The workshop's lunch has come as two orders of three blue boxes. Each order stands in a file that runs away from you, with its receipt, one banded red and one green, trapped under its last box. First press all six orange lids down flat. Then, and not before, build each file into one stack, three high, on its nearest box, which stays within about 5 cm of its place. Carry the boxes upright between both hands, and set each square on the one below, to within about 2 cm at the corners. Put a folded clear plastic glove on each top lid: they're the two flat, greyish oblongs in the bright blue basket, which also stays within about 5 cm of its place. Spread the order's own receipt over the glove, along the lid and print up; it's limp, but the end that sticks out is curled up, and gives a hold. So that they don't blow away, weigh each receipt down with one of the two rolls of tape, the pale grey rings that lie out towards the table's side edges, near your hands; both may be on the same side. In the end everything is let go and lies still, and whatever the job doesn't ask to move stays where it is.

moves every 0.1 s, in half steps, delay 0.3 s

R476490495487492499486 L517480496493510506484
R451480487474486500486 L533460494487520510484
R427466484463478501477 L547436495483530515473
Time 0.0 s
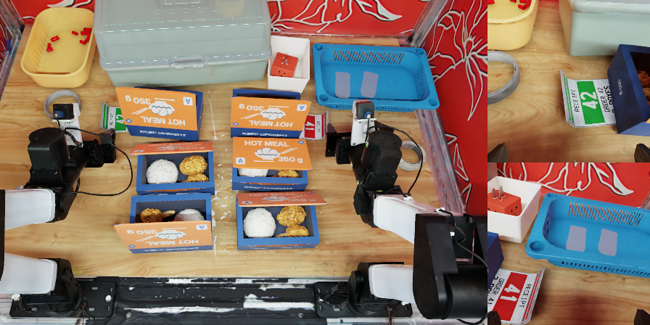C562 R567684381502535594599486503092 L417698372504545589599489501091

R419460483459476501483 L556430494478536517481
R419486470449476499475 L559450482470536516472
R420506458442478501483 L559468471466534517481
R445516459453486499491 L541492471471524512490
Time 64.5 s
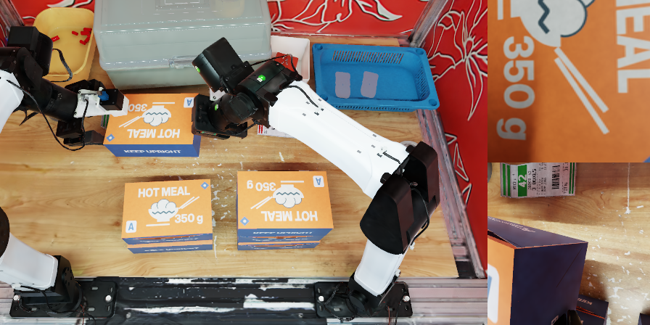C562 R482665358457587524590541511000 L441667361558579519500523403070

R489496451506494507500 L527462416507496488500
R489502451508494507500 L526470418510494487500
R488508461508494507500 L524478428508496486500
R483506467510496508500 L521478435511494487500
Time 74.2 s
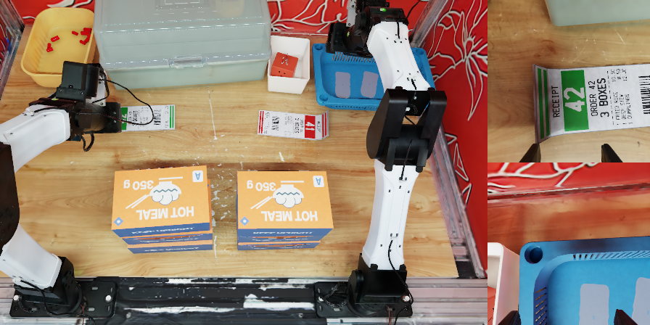C562 R567684440497583556600507494063 L425699383501583555600496504042

R561586453467514487500 L455460532519482512500
R557580454468512488500 L464464527517486511500
R540566458472510489500 L469476514512488509500
R522542466480506490500 L478484506506492507500
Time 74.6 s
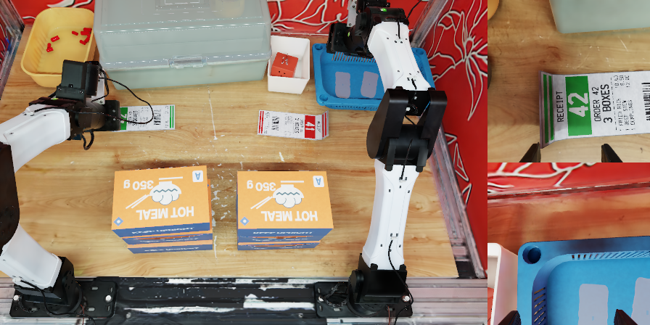C562 R570687440499584554599507492063 L423696385497581559600498507042

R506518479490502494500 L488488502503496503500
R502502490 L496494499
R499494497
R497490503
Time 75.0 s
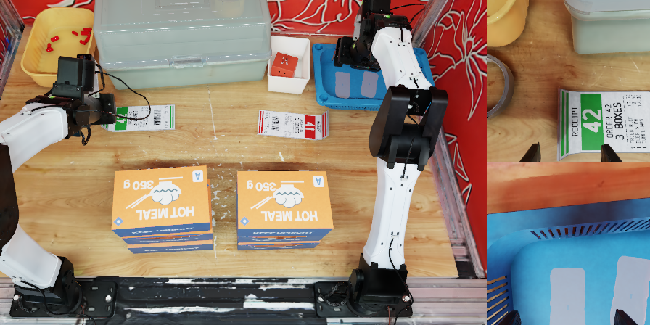C562 R576696435505590544599501487063 L420694387491578562599502512042

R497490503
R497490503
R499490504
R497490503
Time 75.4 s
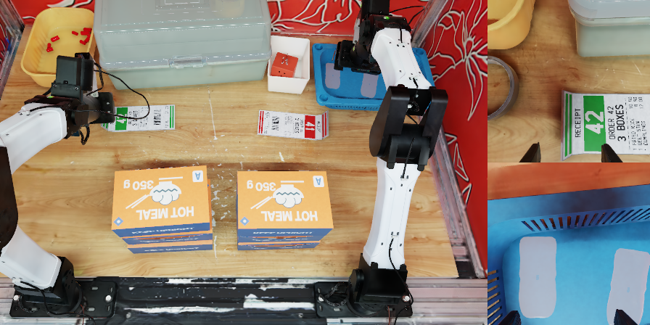C562 R576697434506590543599500487063 L419693387490577563599502512042

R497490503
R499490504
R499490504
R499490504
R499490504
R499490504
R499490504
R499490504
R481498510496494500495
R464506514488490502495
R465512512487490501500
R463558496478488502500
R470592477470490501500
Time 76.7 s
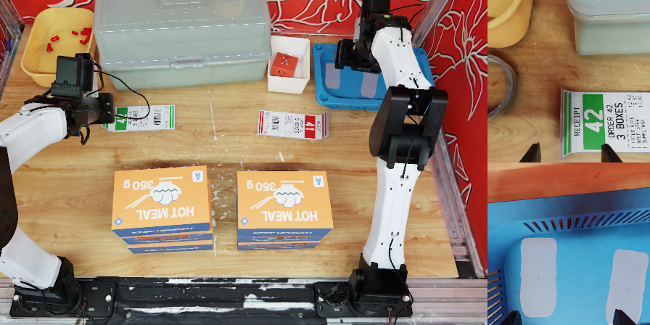C562 R576692437506589546599500488060 L420693387491578562599502512042

R478594480470492501500
R482580486476494501500
R483564489483496500500
R486560486485496500500
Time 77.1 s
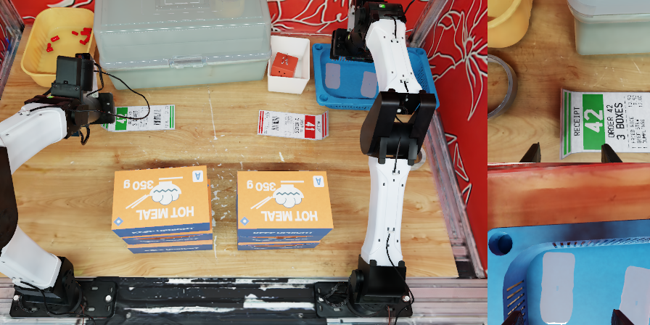C562 R571695438503591542600500492060 L420693387491578562599502512042

R490560487485496500500
R493562491487498499500
R492564493489498500500
R494564493489498500500
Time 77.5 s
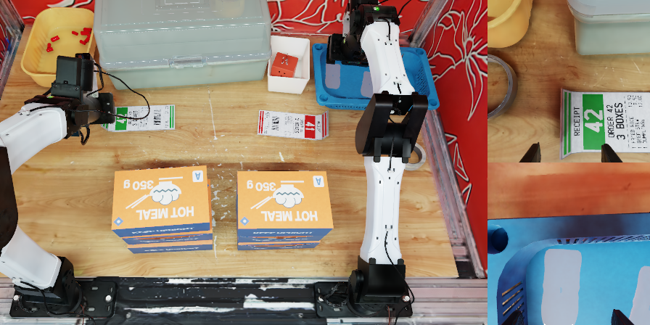C562 R570698438503592540600500493060 L420693387491578562599502512042

R494550493489498500500
R494532500494498500500
R494530500
R493538495492498499500
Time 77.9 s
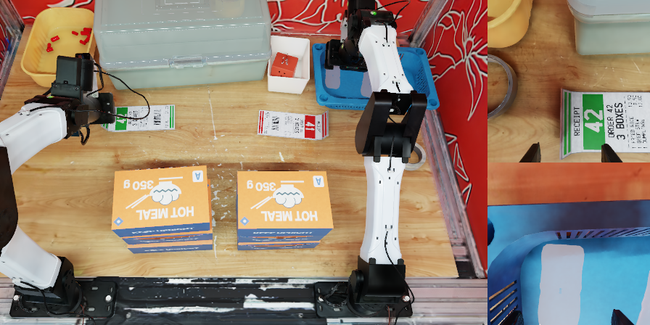C562 R570702437503593537600500494060 L420693387491578562599502512042

R494542493491498501500
R494540493491498501500
R494530493494498500500
R495518496
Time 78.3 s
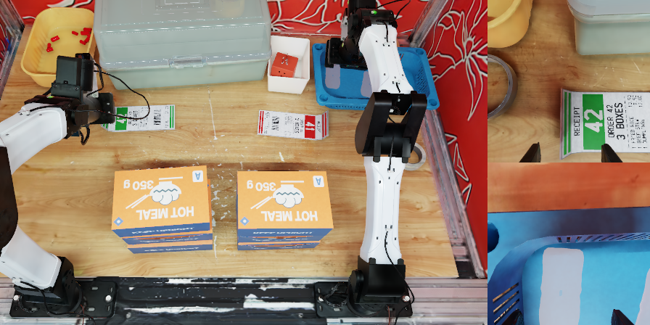C562 R570702438503592538600500494060 L420693387491578562599502512042

R497504497
hold
hold
hold
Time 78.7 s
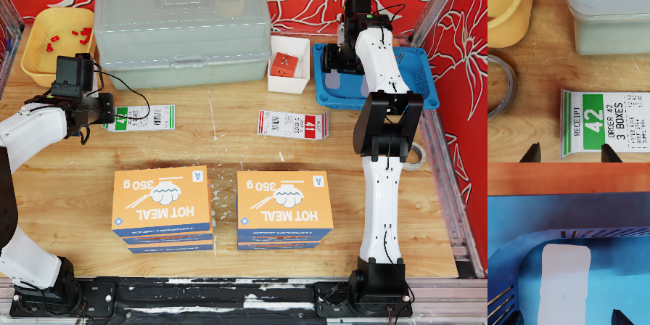C562 R569706437502593535600499495060 L420693387491578562599502512042

R502496501
R501494503
R501492503
R501492503
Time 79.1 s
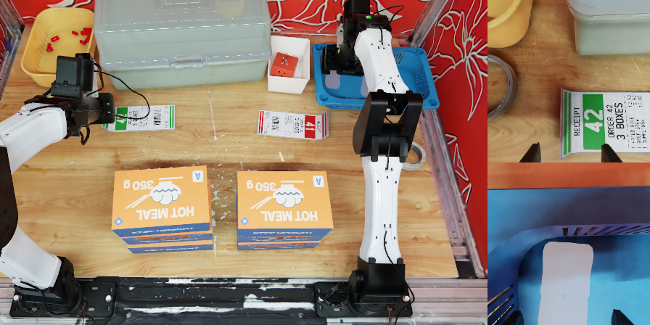C562 R569707437502594535600499495060 L420693387491578562599502512042

R502506501500502500492
R501518503499502502492
R501528503499502502494
R501534503
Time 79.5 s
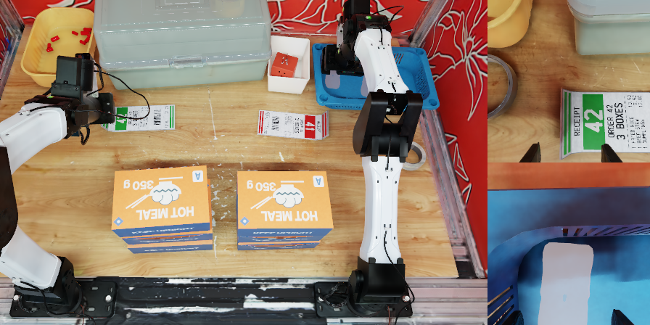C562 R569707437502594535600499495056 L420693387491578562599502512042

R501536503
R501528503
R501524503
R501532496
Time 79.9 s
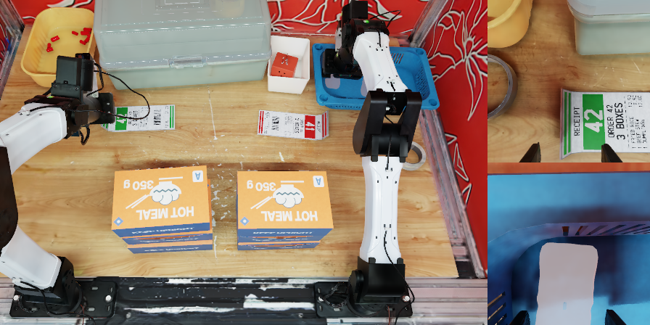C562 R569712437502594534600499495051 L420693387491578562599502512042

R503540493
R502546490
R503552488494502500500
R501556486492502499500
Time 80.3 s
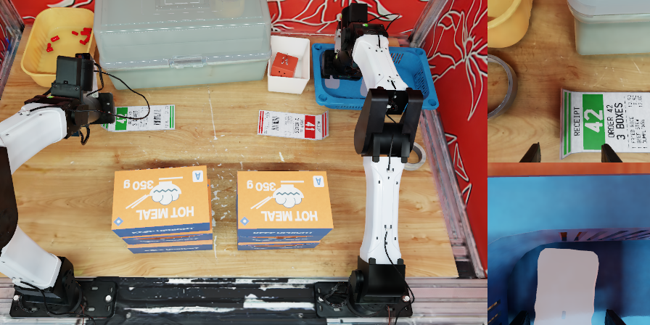C562 R569711438502593537600500495050 L420693387491578562599502512042

R501556486489502500480
R500556483487502499480
R500556478485502500489
R500556478485502500491
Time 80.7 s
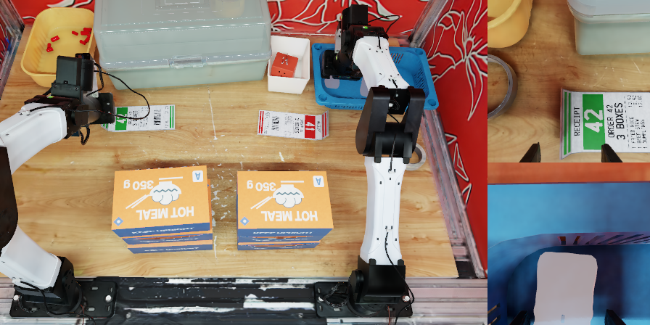C562 R569711439502591541600500495041 L420693387491578562599502512042

R500556478485502500492
R500556478485502500492
R505518483487502501490
R508480486487502499490
R511436472496502500490
R512396458504502500490
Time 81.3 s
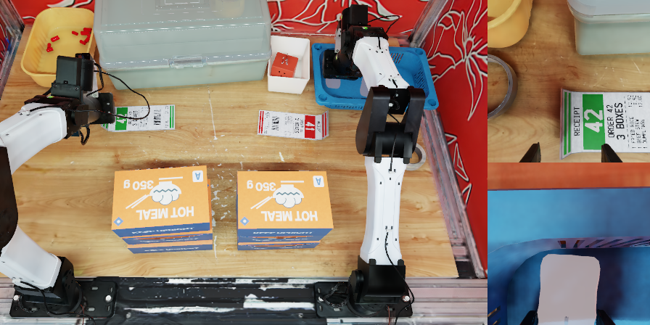C562 R569711439502591540600500495038 L420693387491578562599502512042

R512400459506502500490
R508402484511500500490
R509414510517500500490
R509432510513500499490
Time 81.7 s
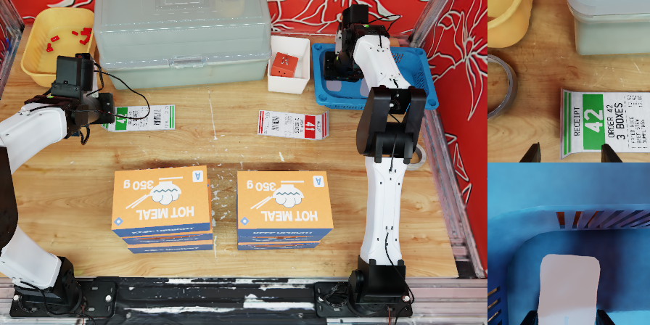C562 R569709432502594534600500495038 L420693387491578562599502512042

R507434509513500499490
R507434509513500499490
R506434511515500500490
R506442511513500499490
R505464509509502499490
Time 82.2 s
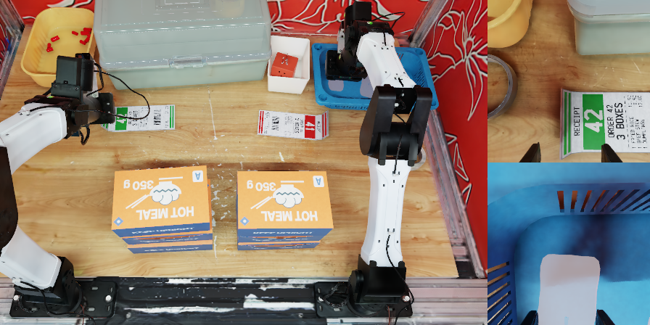C562 R569706432502594535600500495038 L420693387491578562599502512042

R506490507
R504510501
R502512501
R500514500
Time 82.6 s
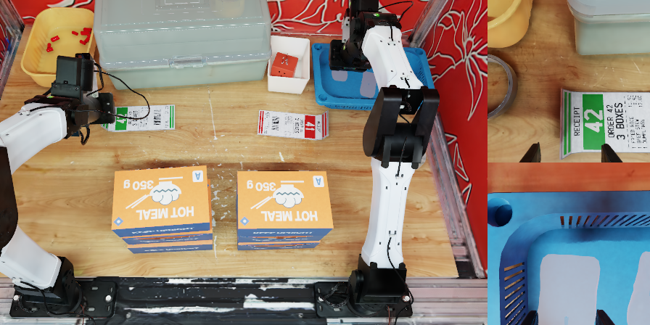C562 R569697434502591542600500495038 L420693387491578562599502512042

R500512500
R500512500
R500512500
R500512500
R500512500
R500512500
R500512500
R500510500
R500510500
R500510500
R500506500
hold
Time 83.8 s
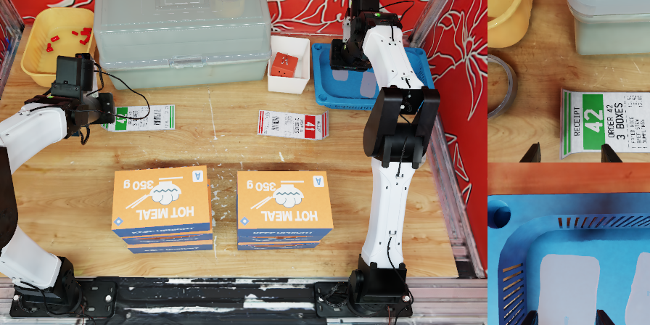C562 R569697434502591541600500495038 L420693387491578562599502512042

hold
hold
R493478484500486500490
R486456469500474500490
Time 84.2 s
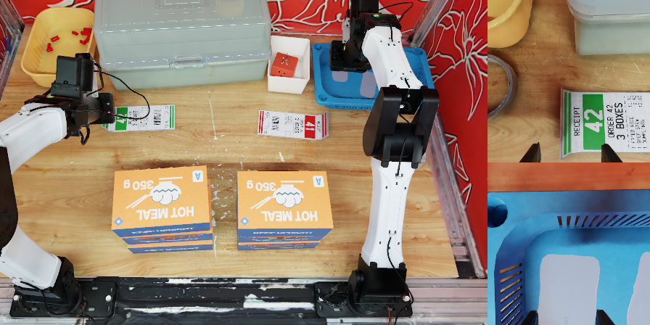C562 R569698434502591541600500495038 L420693387491578562599502512042

R480436453499462497490
R474402445503454499490
R466380439507448498490
R460382433505446498490
R452402425501444498490
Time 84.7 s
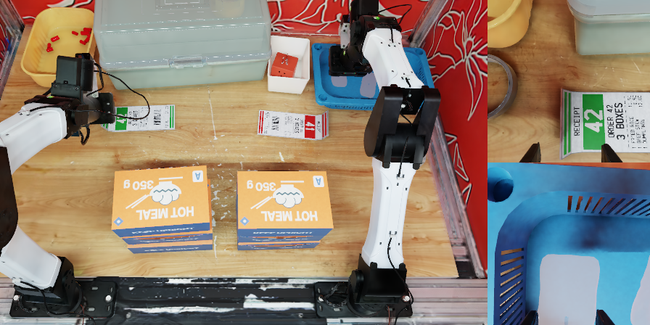C562 R567697429498593537600500507038 L420693387491578562599502512042

R445420420497442497490
R441436414494440498490
R430440410496440499490
R419440410498438499490
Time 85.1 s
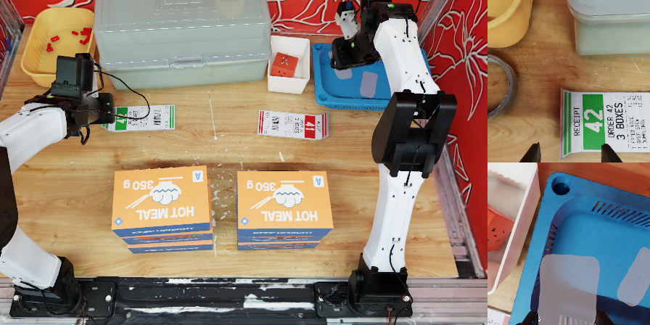C562 R563683422490591539596498529038 L420693387491578562599502512042

R417440411498438499490
R415446415500440500490
R417454411497442501490
R417460409497442501490
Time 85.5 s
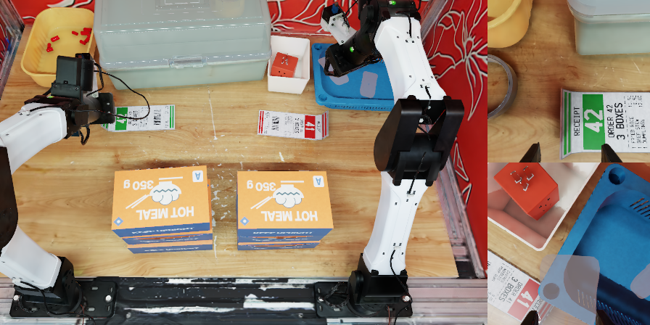C562 R553677411482592533585498553038 L420693387491578562599502512042

R417460411497442501490
R419460410497442501490
R420460408497442501490
R423462407497444501490
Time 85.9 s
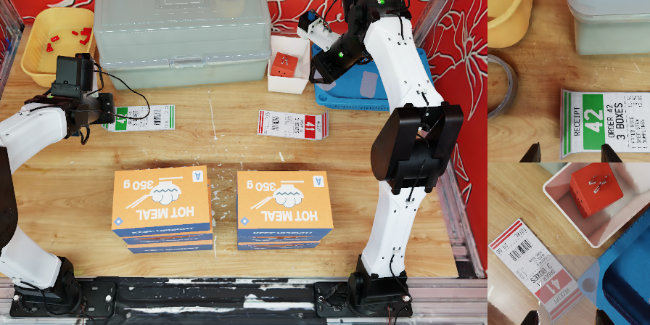C562 R542674400475593527568498573038 L420693387491578562599502512042

R423462405497444501490
R424462403497444501490
R426462404496444500490
R429462403495446502490
